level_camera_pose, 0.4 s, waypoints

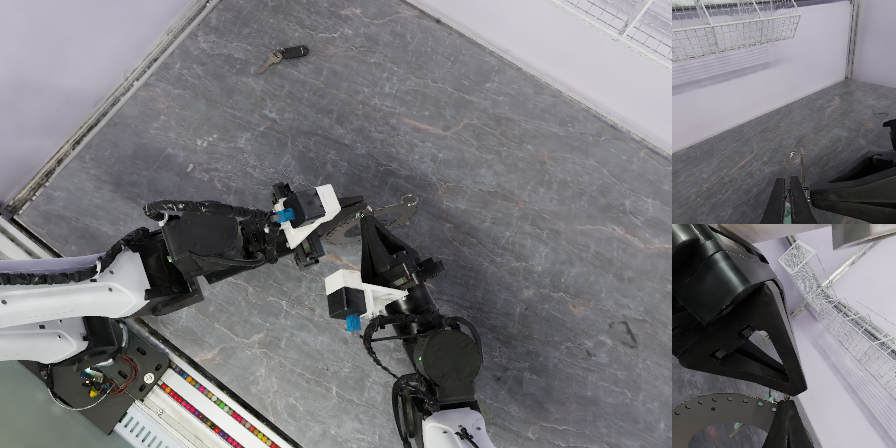R 42 596 166, -43 -9 90, 64 -73 23, 2. L 22 582 189, 92 10 39, 37 14 -92, 3. Camera 769, 0 96 27, 100 0 0
R511649292457491590564427523002 L506646297592510539537514408003

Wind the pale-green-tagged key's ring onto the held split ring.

R511649292457491590564427523000 L506646297592510539537514408004
